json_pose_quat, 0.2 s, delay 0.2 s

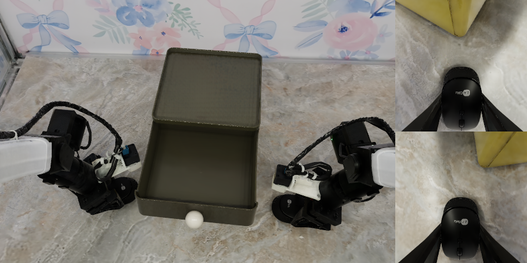R 279 -179 18, 7 47 -88, 98 -19 -2, 59. L 304 213 16, 19 -42 -89, -90 -45 2, 59. Camera -111 11 778, 61 3 -79, 4 -100 -1
{"right": {"position": [0.279, -0.179, 0.018], "rotation": [0.163, -0.749, -0.616, -0.181], "gripper": 0.059}, "left": {"position": [0.304, 0.213, 0.016], "rotation": [0.133, 0.828, -0.510, 0.195], "gripper": 0.059}}

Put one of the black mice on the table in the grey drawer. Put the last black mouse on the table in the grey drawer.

{"right": {"position": [0.283, -0.179, 0.068], "rotation": [0.156, -0.750, -0.616, -0.182], "gripper": 0.052}, "left": {"position": [0.306, 0.213, 0.067], "rotation": [0.131, 0.827, -0.510, 0.198], "gripper": 0.054}}
